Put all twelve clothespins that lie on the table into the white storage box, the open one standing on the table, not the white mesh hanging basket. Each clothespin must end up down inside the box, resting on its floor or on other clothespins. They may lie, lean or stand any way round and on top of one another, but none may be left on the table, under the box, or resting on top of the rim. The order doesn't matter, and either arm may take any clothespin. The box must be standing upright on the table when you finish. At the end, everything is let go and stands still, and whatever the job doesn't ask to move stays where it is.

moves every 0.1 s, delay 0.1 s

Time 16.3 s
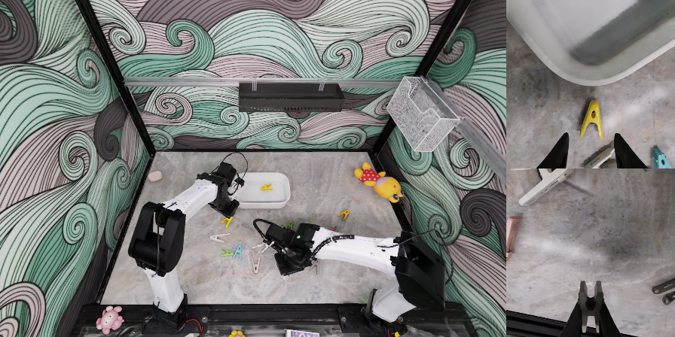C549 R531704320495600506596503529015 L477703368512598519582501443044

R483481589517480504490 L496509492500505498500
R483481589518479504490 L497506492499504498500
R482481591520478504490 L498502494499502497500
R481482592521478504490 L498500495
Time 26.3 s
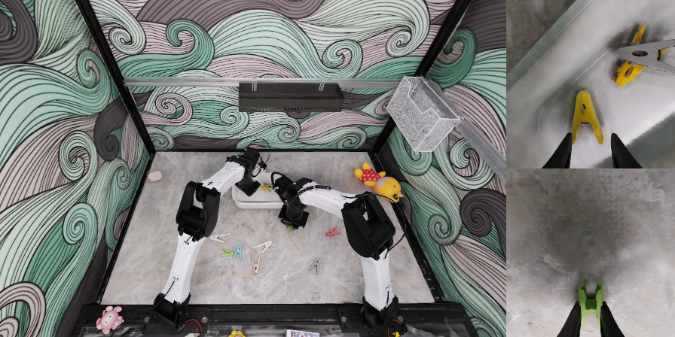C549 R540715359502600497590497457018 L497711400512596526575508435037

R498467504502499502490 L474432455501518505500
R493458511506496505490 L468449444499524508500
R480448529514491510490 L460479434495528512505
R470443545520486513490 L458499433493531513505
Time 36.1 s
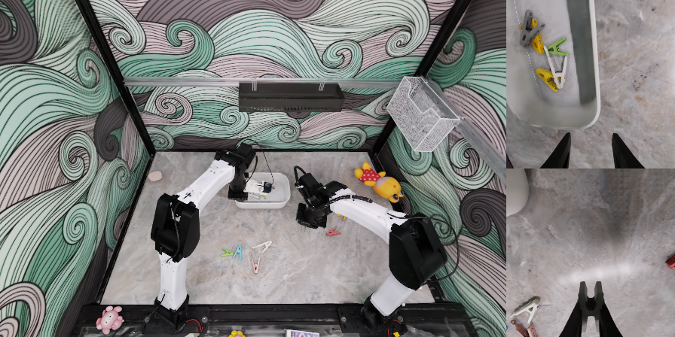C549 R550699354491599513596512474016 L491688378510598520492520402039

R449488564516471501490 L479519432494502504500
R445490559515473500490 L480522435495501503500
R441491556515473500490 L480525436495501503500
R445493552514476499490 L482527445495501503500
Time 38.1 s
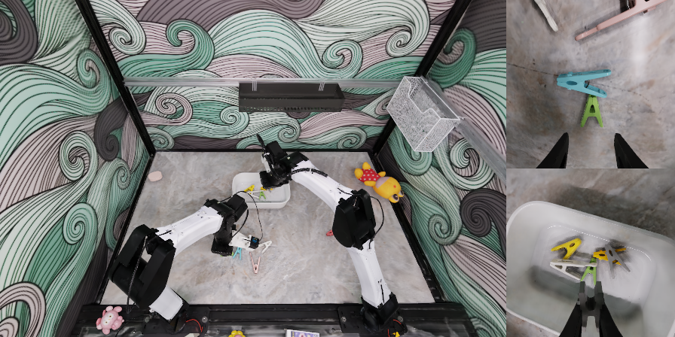C549 R516692396476590536594513532016 L477707333500600500487500401043

hold
hold
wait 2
R503508502 L504511506502501499500
R504515504 L509523510505501497500
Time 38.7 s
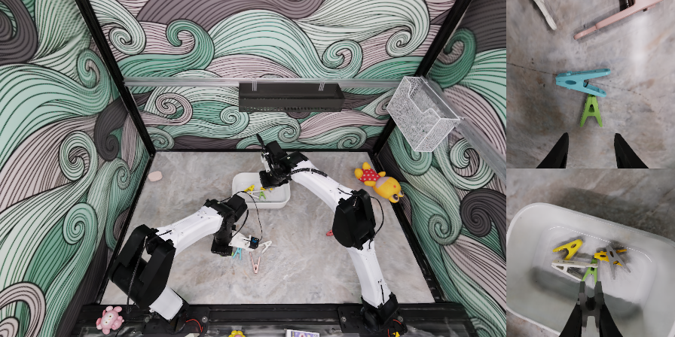C549 R515691396475590536594513532016 L477707333499600500487499401043

R513534497495500496490 L507530508503501498500
R523553488489500492490 L505532504501501499500
R521556488488500491490 L503525504500501500500
R517548495490501493490 L502518503500501500500
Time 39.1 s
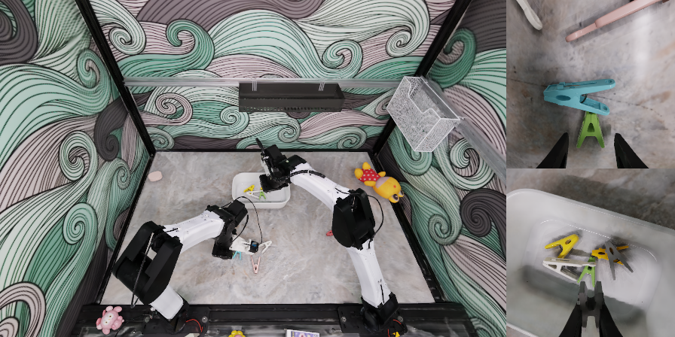C549 R517699395478592532594511532016 L477714333500600500487500401043

R512531499494501496490 L501512500499501501500
R509519500497501497490 L498511496497501502500
R508510498498500498514 L499506497497500502492
R509509497497500498500 L500503500498500501492
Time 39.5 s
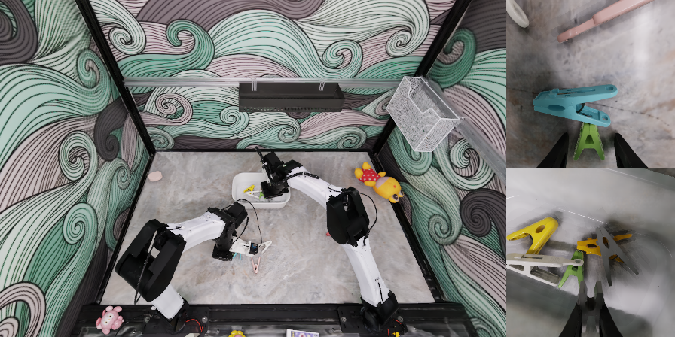C549 R519708394482595527595509531016 L477716332499600500487500401042

R512510491495500497521 L501502500499500501482
R514510487493500495510 L501501501499500500486
R516500484491501495505 L499500497497500502470
R517490482491501495500 L496500493495500503475
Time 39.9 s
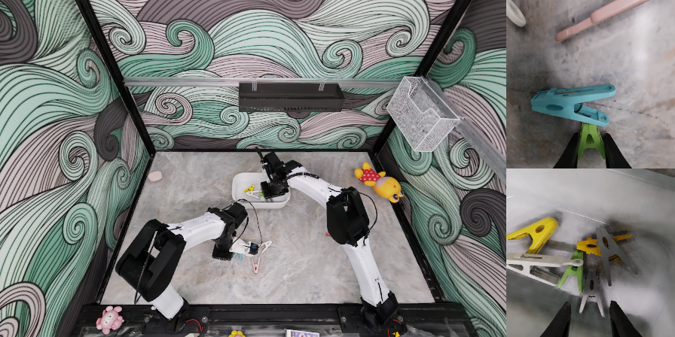C549 R519709394483595526594508532037 L477716332499600500487500401021

R518469483493501497500 L497494496496500503483
R520451485495501499500 L498488500497500502483
R531438481495510502500 L505480516500500500483
R541427476496519506500 L511473531503500498490
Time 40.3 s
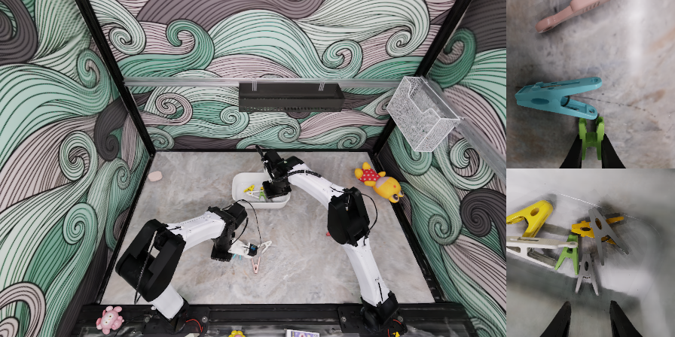C549 R522704391487597521595507531037 L476715330496600496487496401018

R555435466494531508500 L518469551507501496490
R564452457491540508500 L519471563508501496490
R569481451486547507506 L519477568508501496490
R569501450484552506506 L519480568509502496490
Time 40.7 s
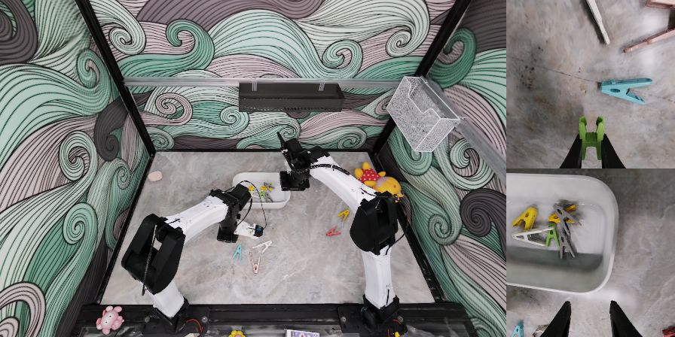C549 R538686384487596523599513503038 L482704347502600506488506401018

R568515451484555506505 L517483566509502496490
R566518454486557505500 L516484565508502496490
R563522457490556504500 L516485566508502496490
R560525459492555502500 L517487567508502496490
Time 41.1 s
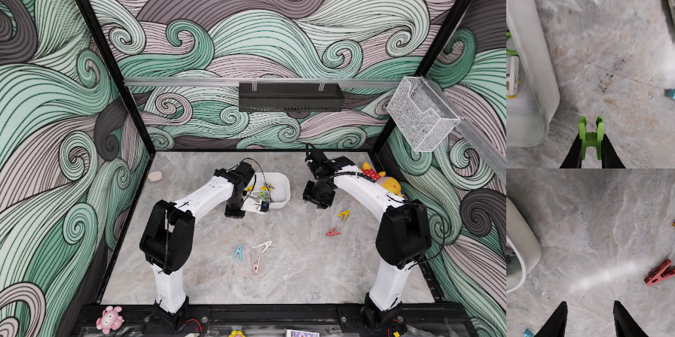C549 R558691370494599512590511457044 L488698365507599515488516402018

R551530461492551501500 L516490562507502497490
R542531466492547500500 L515493558506502497490
R528525473493535499500 L512496549506501498490
R518519476493526498500 L510497543506501497490
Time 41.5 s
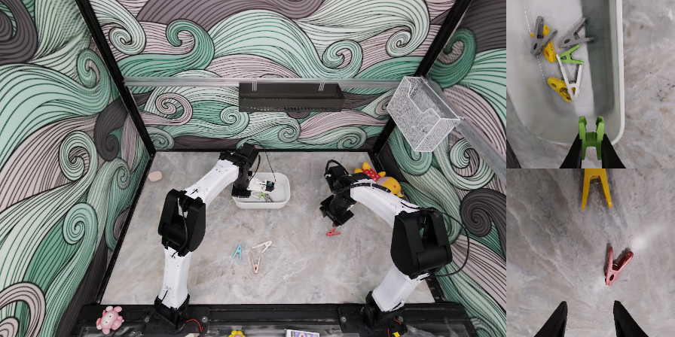C549 R576703357498600502554503416044 L494692387511596525489526404018

R510508483496516498500 L506501527504501498490
R508503487497510499500 L502503517
R507501488497506499500 L500506510
R507500487497505499500 L500506510
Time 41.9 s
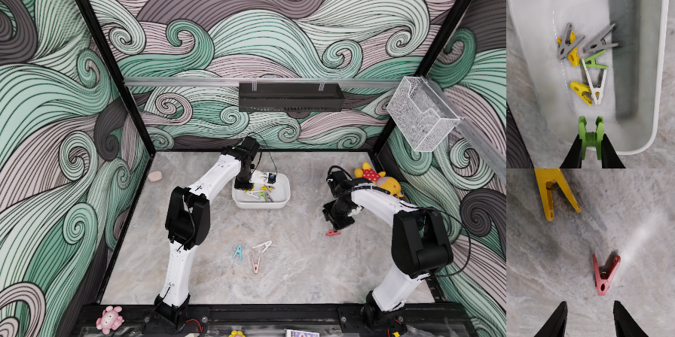C549 R578706356498600501541501409044 L496690393512595528489530405018

R507500486497504498500 L500506510
R507500486497504498500 L500506510
R506499488497503499500 L500505509
R505496492 L501503507
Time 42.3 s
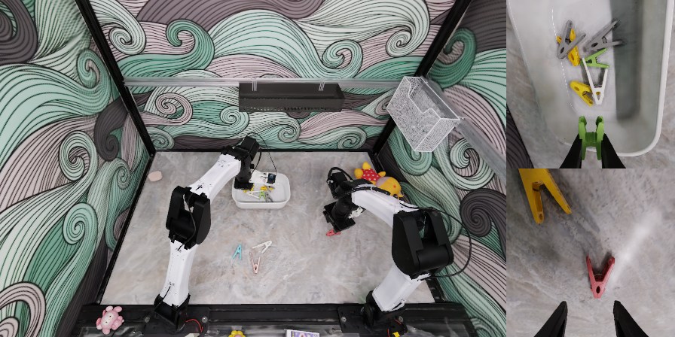C549 R578707355499600500539500408044 L496691394512595528488530405018

R503497495 L503499505
R501499496 L504497503
R500500497 L503498502
L502500500
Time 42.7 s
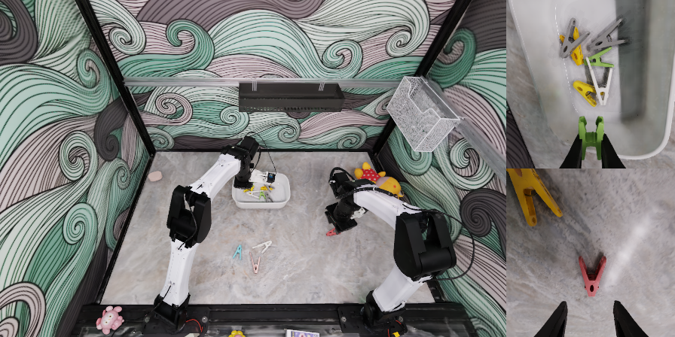C549 R579706353499600499537499407044 L496692396512595529488530405018

hold
hold
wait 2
R499512507503501500500 L501508502
R499524513506503501500 L502516505
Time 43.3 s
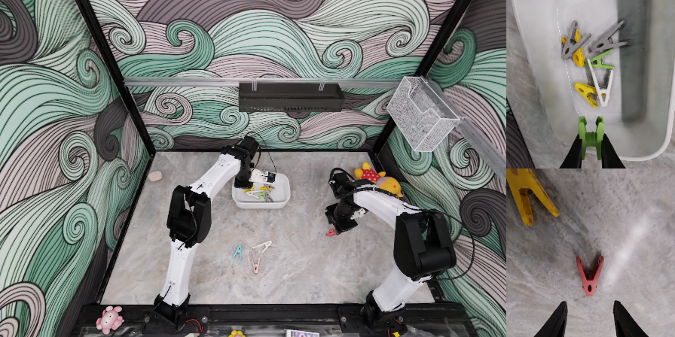C549 R580706353499600498537498407044 L496692396513595529488531406018

R499530511505503501500 L499533500494500503490
R499531508503502500500 L495547493490500505490
R499527506501501500500 L495547493489500505490
R500523503499501500500 L496539495492500504490
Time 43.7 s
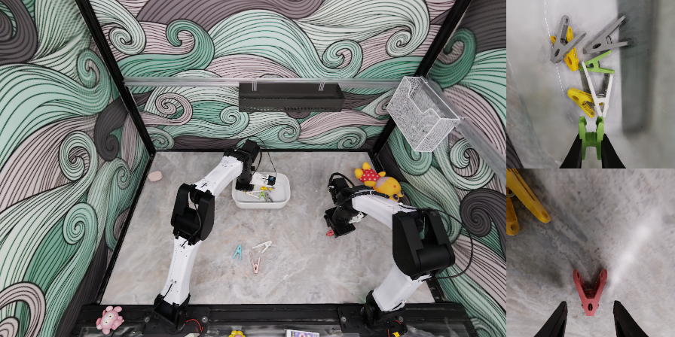C549 R580713353499600500535501406044 L497700396511596525488526404018

R501517499497500500500 L498525498495500503490
R501514494495500499500 L498515500497500502490
R501508497496500499492 L497508498498500502514
R500504500498500500492 L497505497498500502500
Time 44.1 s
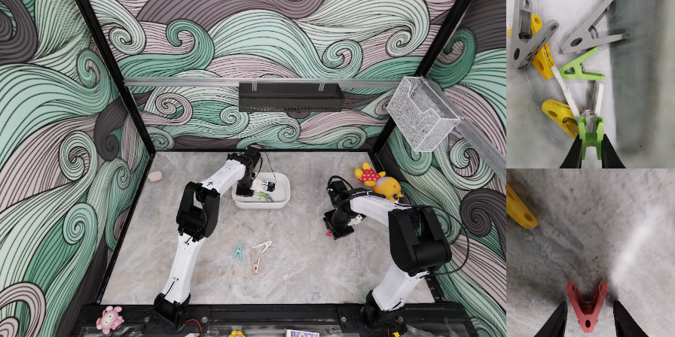C549 R580716352500600499535500406042 L496709396509598519487520403018

R500503500498500500482 L494503492496500502519
R500501501499500500486 L492503488494500503508
R501501497497500499470 L491494485493500504500
R501500493495500499476 L490484484492500504500
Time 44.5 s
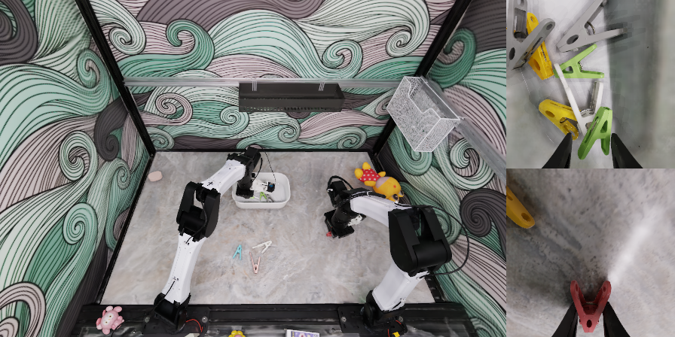C549 R580716352500600499535499406024 L496709395508598518487519403037

R499494495495500500484 L493466484495500503500
R496489498496500500485 L495454483497500503500
R485481512500500502485 L500448472498491500500
R475476524504501503485 L504438464501483498500
